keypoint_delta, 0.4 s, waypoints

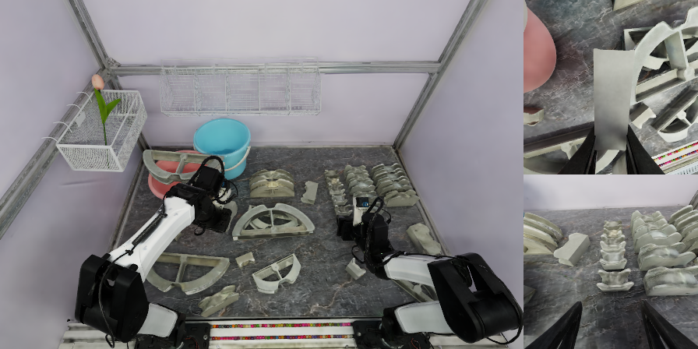R 301 801 469, -9 49 87, 100 7 7, 71. L -126 731 404, 17 95 25, 95 -9 -31, 30. Camera 864, 0 77 64, 100 0 0

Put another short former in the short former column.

R494486490433483457426537487 L527469535527468546586471527
